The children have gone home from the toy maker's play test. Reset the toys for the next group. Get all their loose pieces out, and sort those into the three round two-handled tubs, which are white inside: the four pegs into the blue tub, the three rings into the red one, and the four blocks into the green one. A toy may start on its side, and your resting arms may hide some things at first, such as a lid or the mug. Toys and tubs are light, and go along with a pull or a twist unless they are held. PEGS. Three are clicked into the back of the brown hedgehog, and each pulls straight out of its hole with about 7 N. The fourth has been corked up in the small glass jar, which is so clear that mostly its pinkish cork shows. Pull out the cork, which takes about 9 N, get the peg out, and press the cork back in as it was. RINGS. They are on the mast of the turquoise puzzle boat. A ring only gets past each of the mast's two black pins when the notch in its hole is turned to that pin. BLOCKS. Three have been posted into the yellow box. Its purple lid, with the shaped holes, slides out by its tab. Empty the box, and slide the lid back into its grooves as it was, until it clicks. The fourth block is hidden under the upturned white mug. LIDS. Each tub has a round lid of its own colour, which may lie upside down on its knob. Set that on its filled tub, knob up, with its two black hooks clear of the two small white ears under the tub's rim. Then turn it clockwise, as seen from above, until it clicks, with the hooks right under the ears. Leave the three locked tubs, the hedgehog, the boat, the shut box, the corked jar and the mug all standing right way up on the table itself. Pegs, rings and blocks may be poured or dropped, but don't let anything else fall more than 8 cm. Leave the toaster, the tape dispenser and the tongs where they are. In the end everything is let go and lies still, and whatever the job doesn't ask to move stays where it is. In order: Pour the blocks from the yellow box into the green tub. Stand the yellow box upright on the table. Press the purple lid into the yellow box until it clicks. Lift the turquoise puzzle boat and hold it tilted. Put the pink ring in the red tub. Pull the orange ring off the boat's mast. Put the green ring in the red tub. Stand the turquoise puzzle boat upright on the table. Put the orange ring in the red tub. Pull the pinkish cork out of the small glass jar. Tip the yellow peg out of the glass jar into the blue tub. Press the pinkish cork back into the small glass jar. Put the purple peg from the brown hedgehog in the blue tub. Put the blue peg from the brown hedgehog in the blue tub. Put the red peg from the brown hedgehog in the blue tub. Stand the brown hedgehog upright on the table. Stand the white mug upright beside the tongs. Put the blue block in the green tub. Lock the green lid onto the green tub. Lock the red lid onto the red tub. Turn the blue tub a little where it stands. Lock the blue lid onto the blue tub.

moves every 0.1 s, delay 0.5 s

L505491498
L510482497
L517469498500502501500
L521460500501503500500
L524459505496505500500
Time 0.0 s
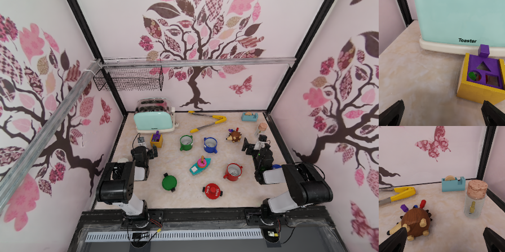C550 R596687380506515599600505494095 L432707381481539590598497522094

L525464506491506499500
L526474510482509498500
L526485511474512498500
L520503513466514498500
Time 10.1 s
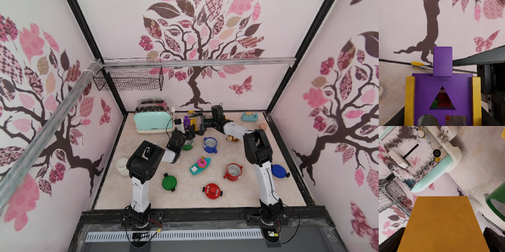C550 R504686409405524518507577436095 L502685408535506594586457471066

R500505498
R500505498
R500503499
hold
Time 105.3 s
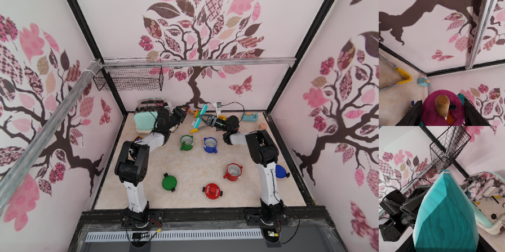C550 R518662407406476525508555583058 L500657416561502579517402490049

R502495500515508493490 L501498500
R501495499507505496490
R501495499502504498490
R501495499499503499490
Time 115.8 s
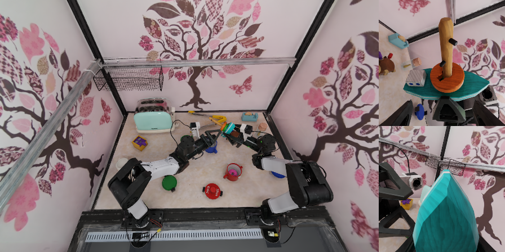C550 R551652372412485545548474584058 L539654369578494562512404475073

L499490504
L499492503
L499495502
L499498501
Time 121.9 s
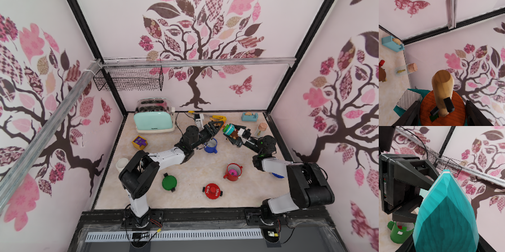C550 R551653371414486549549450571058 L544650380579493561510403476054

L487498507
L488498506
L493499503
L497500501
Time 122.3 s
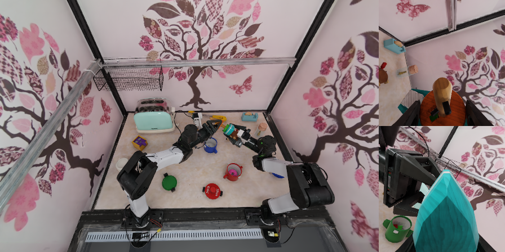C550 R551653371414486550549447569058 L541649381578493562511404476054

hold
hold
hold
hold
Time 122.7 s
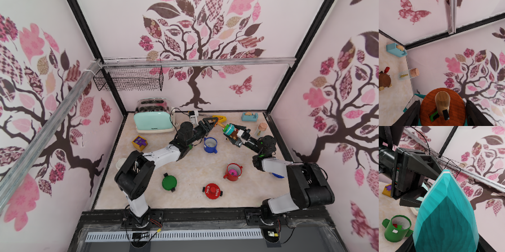C550 R551653371414486550549446569058 L537648384578493562511404476054

hold
R501500501512504493490
R501500502524508485490
R501499502540513475490
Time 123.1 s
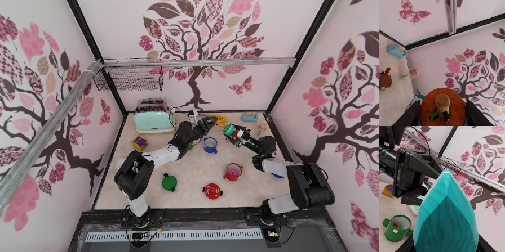C550 R551653371414486550549447569058 L537648384578494562511404476054

R501498502552517468490
R501498501558519464490
R501498500559519463490
R500498500553517467490
R499498500546514472490
R499499501534510480490
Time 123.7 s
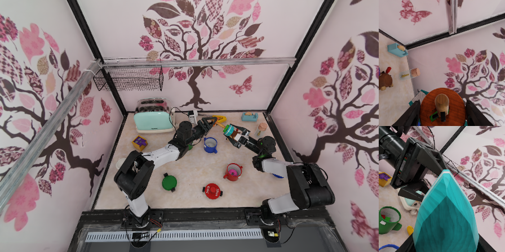C550 R551654371417487553542421545058 L536649384578494562511404476054

R498499501525507486490
R498500501515504492490
R498500501509502495490
R499501501505501498490 L497500502
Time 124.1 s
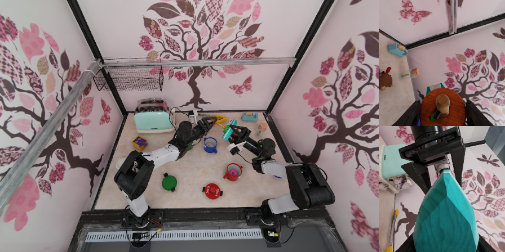C550 R551654370421484559515401493058 L537648384578494562511404476054

R499501501503500499490 L493501505
L489500508
R499501501 L486500511
L484498512
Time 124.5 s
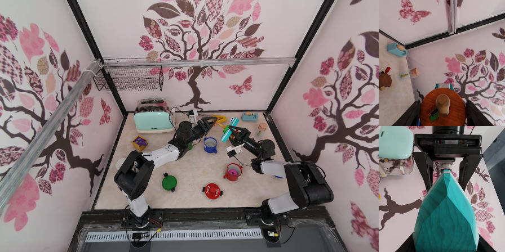C550 R551655370422481560503403474058 L537648384578493562511404476054

L484498511
L485497510
L485497510
L484497511
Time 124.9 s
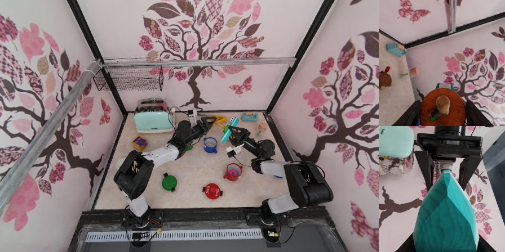C550 R551655370422481560502404472058 L535648385579493561510404476054

L483497512
L488499508
R498502500 L495497503
R498504500 L501495499
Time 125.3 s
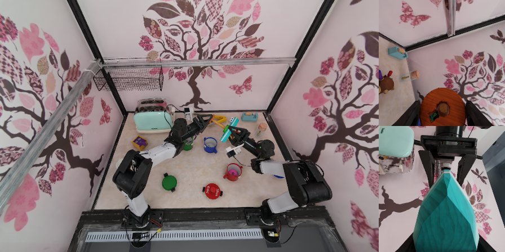C550 R551655370422480560502404472058 L530647388579492561510404475054

R498504501 L502494498
R498504501 L501494499
R498503501 L501494499
R499503500 L501494499
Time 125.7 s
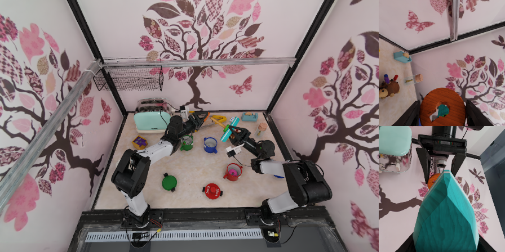C550 R551654370423479560503405469058 L525648391578495563511403477054

R499502500 L501495499
L501496499
L500498499
L500498499
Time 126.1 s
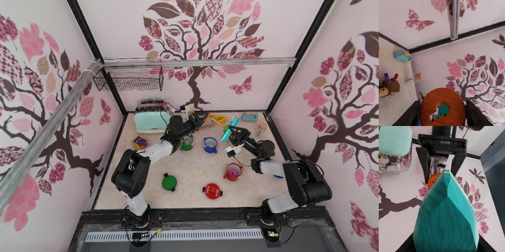C550 R551654370423479560502405470058 L526647391578495562511403477054

L500498499
hold
L500498499
hold
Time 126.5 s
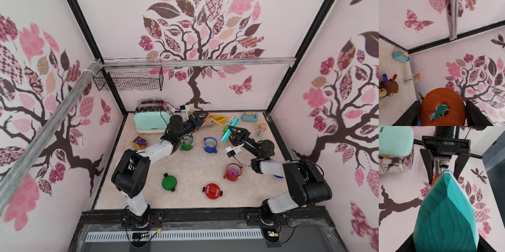C550 R551655370422480560502404472058 L526647391578494562511403477054

hold
hold
hold
hold
L495499502500497500490
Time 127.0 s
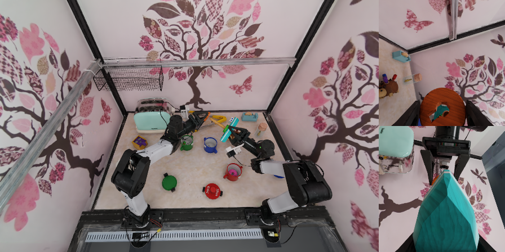C550 R551655370422480560502404472058 L526646391578494562511403477054

L489498504500493499490
L487498504500493499490
L486501504499493500490
R506497507495504506490 L489508504498494500490
R513495514490509512490 L490512505497495501490
R509492519483508518490 L492514506497496501490
R502489521478506521490 L493513505497496501490
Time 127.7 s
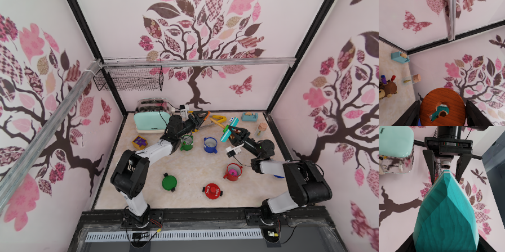C550 R551655370422480560502404472058 L525643391577492563510404475054

R492488519478502521490 L493513505497497501490
R488490515479500520490 L494513505497497501490
R488493511483499516490 L495510504498498501490
R489496509486499512490 L497507503
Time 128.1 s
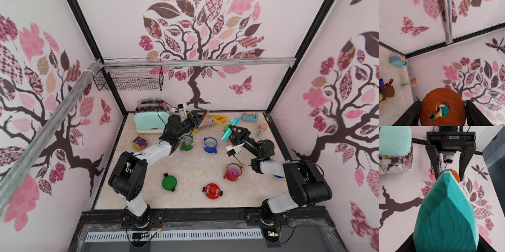C550 R552654373426479564508403478058 L523642391576491565510404474054

R494499507491500507490 L491506499
R498502505494501504490 L483506497
R501504504496501502490 L485506489502503499490
R501503503497501501490 L493501481505507498490
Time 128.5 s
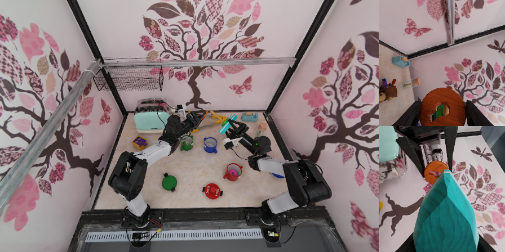C550 R548649377429478567526404497058 L522644392574492566511403476054

R500503502 L515497476508512498505
R500502502 L530495474509516498500
R500501502 L539494477508516498518
L544500478507516499518
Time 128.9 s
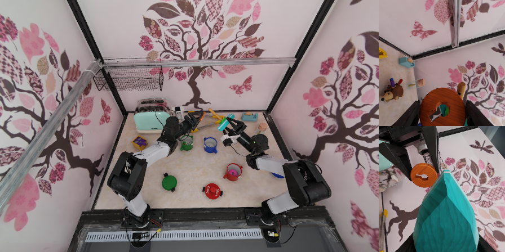C550 R546648378429479567532405503058 L517649392572495569513403480054

L544506484504515501517
L541504488504513501506
L535499491504511501500
L530499492504509501500
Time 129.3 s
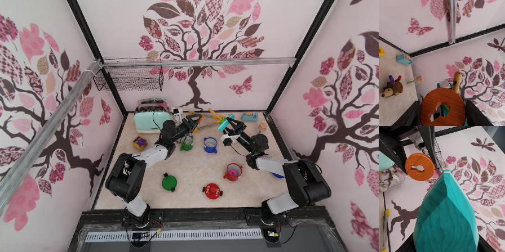C550 R547649378430480568532405505058 L520647386578488562508404472059

L522501494503507501500
L515504497503505501500
L511505498502504501500
L510504499502504501500
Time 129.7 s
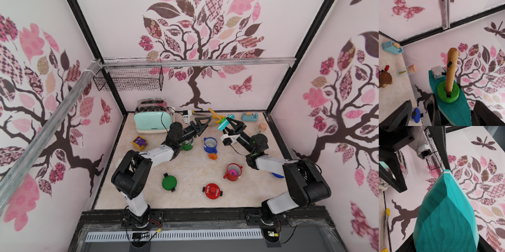C550 R546649378430480569532405505058 L531648382585487552504405470076

L510504499502503502500
L510505499502503502500
L508504499501503502500
L506503499
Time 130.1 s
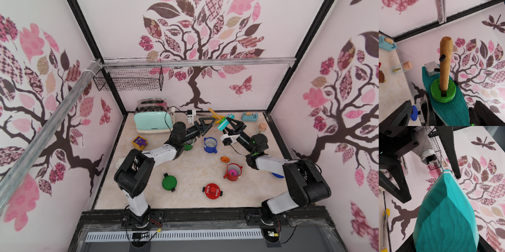C550 R546649378430480569532405505058 L534647380586486549503405468076

L503500499
hold
L501502500
L500502501
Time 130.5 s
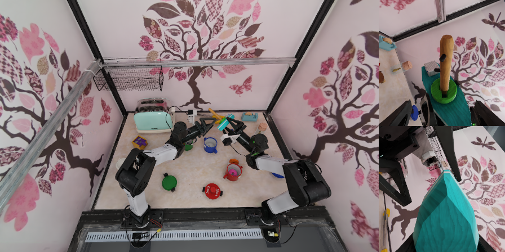C550 R546649378430480569532405505058 L536648380587486547503406467076

L500502501
L500502501
hold
hold
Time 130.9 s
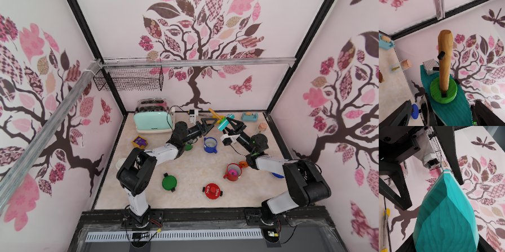C550 R546649378430480569532405505058 L537648380588486546503406466076

hold
hold
hold
hold
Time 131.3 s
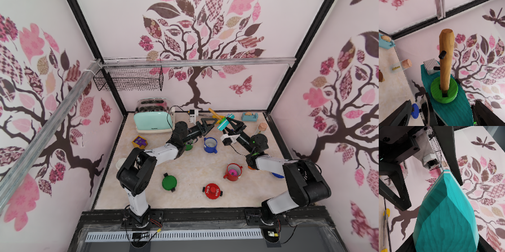C550 R546649378430480569532405505058 L537648380588487546503406466076

hold
R500500500510504492490
R501500500519509483490
R501499499527512477490
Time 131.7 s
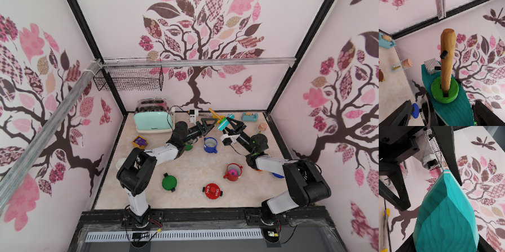C550 R546649378430480569532405505058 L537648380588487546503406467076

R502497499531514474490
R502497498526511479490
R502498498520509484490
R502499498513506490490 L507498501
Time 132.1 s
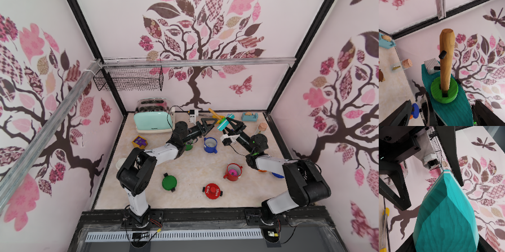C550 R546650379430480569527404499058 L537648380588487546503406467076

R502499498508504494490 L515496501501501500500
R502500498505503497490 L521496504
R502501498503502498490 L523497507
R502501498503502499490 L519500508
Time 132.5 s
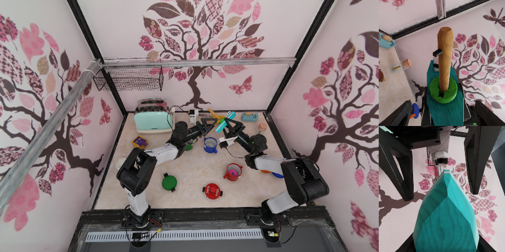C550 R546650379432477570506403475058 L537649380588487546503406467076

R502501499502502499490 L515501508
R502502499 L508502505
R502503499 L503502504
R501503499 L500502503
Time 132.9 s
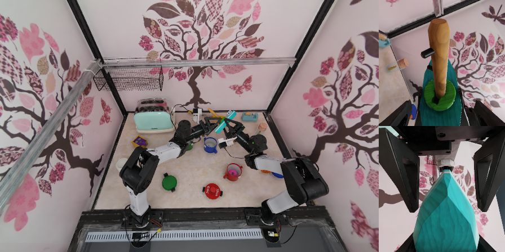C550 R546649379433476570502405469058 L543646381589486543502406465076

R501502499 L499502503
L499501502
L500501502
hold
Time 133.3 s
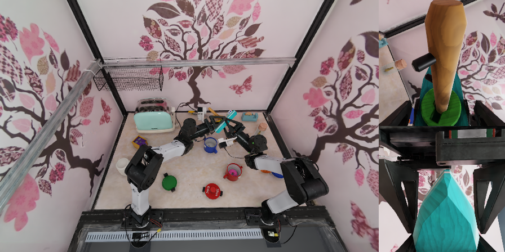C550 R546649379434475570500406467058 L547646382589486543502406466076

hold
hold
hold
L500500499500501500460
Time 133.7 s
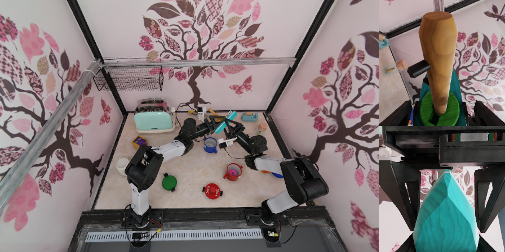C550 R546650379434476571500405467058 L547647383589487544503406466076

L500500499500501499460
L500500499500501499460
L500499499501501499460
L500499499501501499460
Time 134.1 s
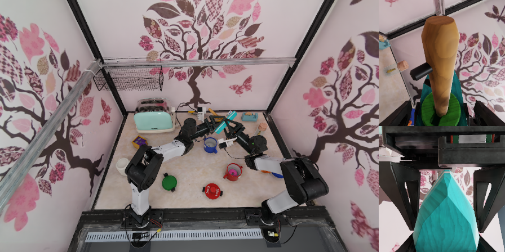C550 R546650379434476571500405467058 L547647383588487545503406466076

L500499499501501499460
hold
hold
hold
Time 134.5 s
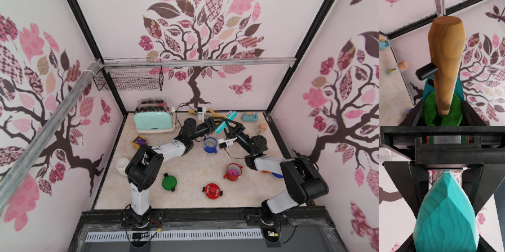C550 R546650379434475571500406467058 L547647383588487545504406466044

hold
hold
hold
hold
